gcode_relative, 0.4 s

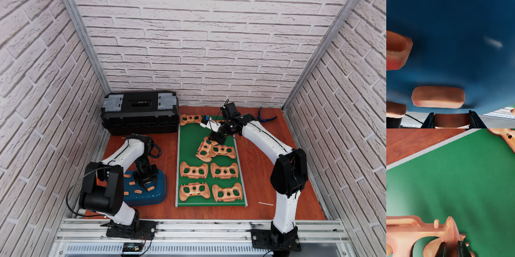R 411 -15 147, 19 51 -84, 94 -35 1, 12. L 160 248 86, -40 -20 -90, 47 -88 -2, 30. Camera -110 72 900, 60 1 -80, 6 -100 4

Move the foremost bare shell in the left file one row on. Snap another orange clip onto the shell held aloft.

T1 G91 G1 X0.0 Y0.0 Z0.0 A0.0 B0.0 C0.0 S0.0
T2 G91 G1 X-1.7 Y-3.8 Z11.6 A17.6 B-9.2 C-4.7 S0.0
